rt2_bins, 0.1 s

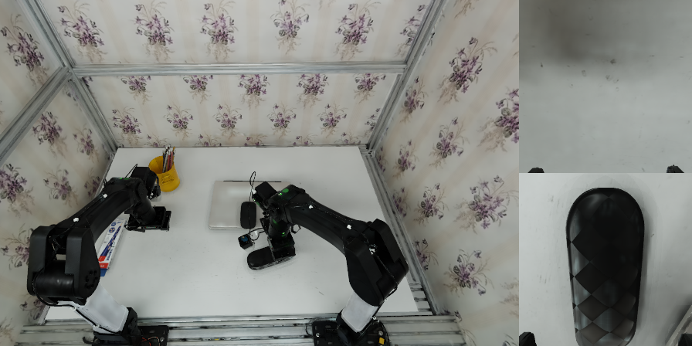R 234 -104 89, -2 8 -100, 96 28 0, 87. L 308 281 76, 7 0 -100, -1 -100 0, 71. Camera -130 -41 876, 64 -2 -77, -3 -100 1

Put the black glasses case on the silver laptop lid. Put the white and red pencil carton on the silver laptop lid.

0 128 128 128 128 128 128 2 126 140 127 128 128 128 53
